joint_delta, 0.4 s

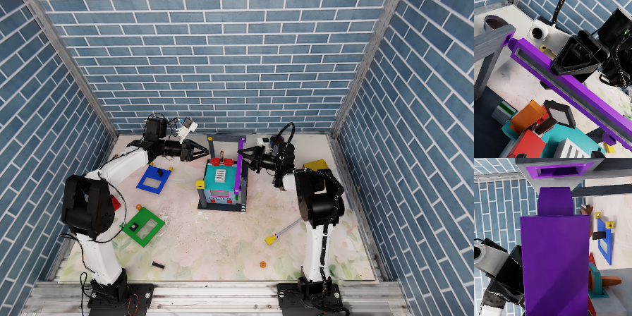R joints 9 118 63 54 -62 90, 461 -91 175, 34 94 -2, -5 0 -100, 30. L joints -14 113 90 -18 61 2, 439 46 224, 14 -94 -32, -78 -30 54, 43. Camera -120 -86 875, 63 1 -78, 0 -100 -2

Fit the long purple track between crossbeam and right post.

R496508508495496498470 L500500500501500500501
